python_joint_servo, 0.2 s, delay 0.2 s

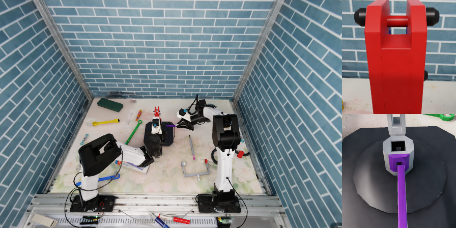R joints 6 126 92 -48 -60 -80, 418 -117 93, -1 87 -49, 100 1 -1, 12. L joints -56 113 51 66 -58 2, 371 4 187, 100 2 3, 2 -100 3, 22. Camera -151 -63 861, 65 -1 -76, 0 -100 1
right.servo_j([0.097, 2.194, 1.601, -0.830, -1.046, -1.397])
right.gripper.move(0.012)
left.servo_j([-0.979, 1.975, 0.887, 1.149, -1.005, 0.027])
left.gripper.move(0.022)

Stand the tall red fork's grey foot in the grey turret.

right.gripper.move(0.000)
left.servo_j([-0.975, 1.994, 0.852, 1.149, -1.002, 0.014])
left.gripper.move(0.010)
